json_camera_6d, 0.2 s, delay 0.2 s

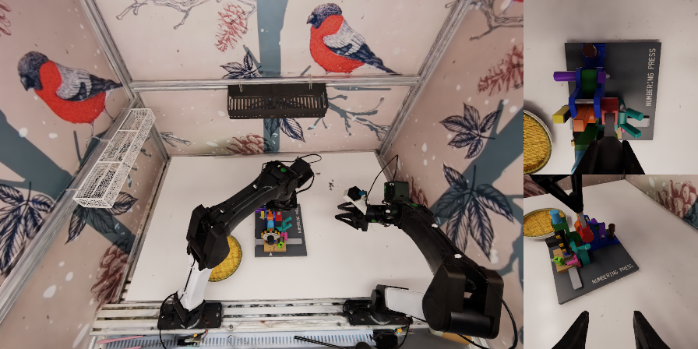R 276 133 797, -77 6 64, 42 -70 58, 37. L 64 118 815, 1 45 90, 100 -1 -1, 21. Camera 883, -1 -64 -77
{"right": {"position": [0.276, 0.133, 0.797], "rotation": [-0.480, -0.713, -0.510, 0.421, -0.698, 0.579], "gripper": 0.037}, "left": {"position": [0.064, 0.118, 0.815], "rotation": [-0.007, -0.895, 0.445, 1.000, -0.012, -0.009], "gripper": 0.021}}

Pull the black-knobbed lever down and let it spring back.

{"right": {"position": [0.275, 0.133, 0.796], "rotation": [-0.479, -0.714, -0.512, 0.420, -0.698, 0.580], "gripper": 0.036}, "left": {"position": [0.059, 0.181, 0.793], "rotation": [0.003, -0.762, 0.647, 1.000, 0.014, 0.012], "gripper": 0.017}}
